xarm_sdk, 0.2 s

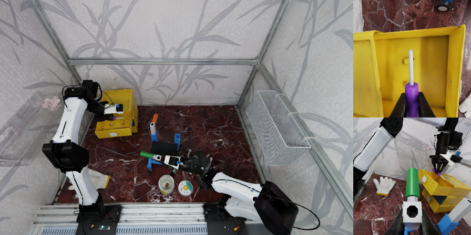R 181 8 250, 25 97 2, 90 -24 37, 22. L 415 283 253, 26 -25 -93, -96 -11 -24, 16. Camera -119 -61 903, 63 -1 -77, -1 -100 1
right.set_servo_cartesian([181.1, 7.7, 250.3, 86.5, -68.0, 168.9])
right.set_gripper_position(204)
left.set_servo_cartesian([415.4, 282.7, 253.2, -165.6, -15.4, -87.7])
left.set_gripper_position(150)

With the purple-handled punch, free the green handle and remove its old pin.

right.set_servo_cartesian([183.6, 5.4, 252.2, 84.9, -67.7, 168.7])
right.set_gripper_position(110)
left.set_servo_cartesian([414.3, 287.8, 244.0, -167.9, -13.3, -86.7])
left.set_gripper_position(0)
